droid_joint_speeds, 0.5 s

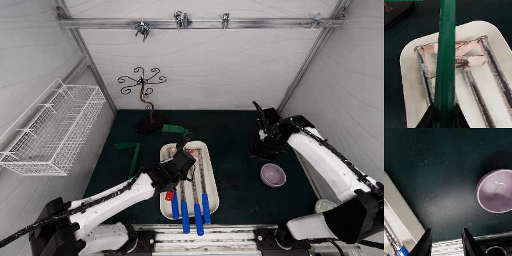R joints 15 86 82 -77 -2 34, 279 -224 200, 14 7 -99, -31 -94 -11, 38. L joints -50 75 51 -34 -28 -28, 266 117 157, 67 -5 -74, -19 -98 -11, 23. Camera -58 61 794, 64 -1 -77, -2 -100 0

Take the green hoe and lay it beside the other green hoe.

[-0.84, -0.66, -0.77, 0.26, 0.17, -0.93, 0.59, 1.23, -0.24, -0.31, 0.46, 0.69, 0.64, 0.92]
